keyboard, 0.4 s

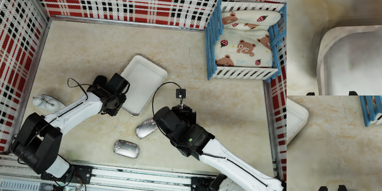R 155 749 224, 20 65 73, 98 -20 -9, 10. L -99 883 279, 13 97 21, 54 -24 80, 33. Camera 919, 1 94 34, 100 -2 0

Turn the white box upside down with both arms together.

R> x1
